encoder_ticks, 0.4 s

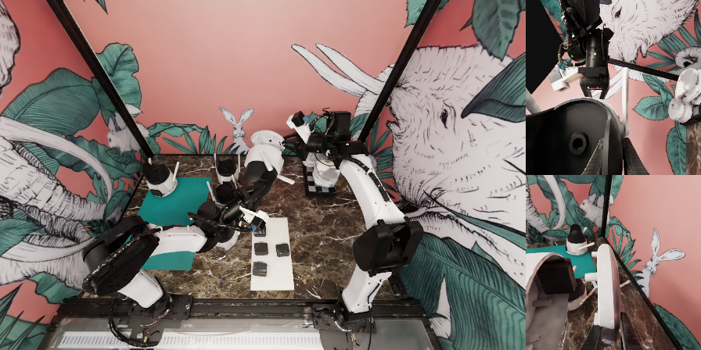R joints 11 107 110 -31 -52 -33, 460 -83 356, 39 87 -30, 92 -36 16, 16. L joints -41 95 36 77 11 76, 316 -15 276, 57 -76 31, 3 -36 -93, 16. Camera -56 -34 795, 64 3 -77, 6 -100 1
2173,3264,3300,1690,1453,1668,16,1582,3129,2463,2925,2172,2915,16

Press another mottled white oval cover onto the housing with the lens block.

2166,3262,3298,1656,1400,1632,0,1584,3131,2463,2931,2167,2913,0
